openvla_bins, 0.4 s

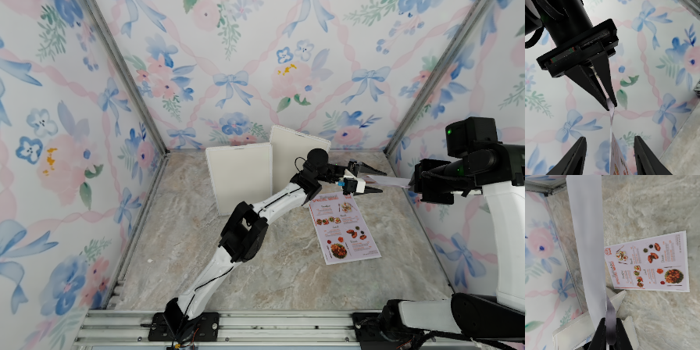R 408 33 578, 5 22 97, -13 97 -21, 8. L 333 20 612, 91 19 -38, -9 96 26, 45. Camera 797, 0 -63 -78

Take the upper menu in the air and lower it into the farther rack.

128 128 128 128 128 128 0 136 129 125 128 128 128 123
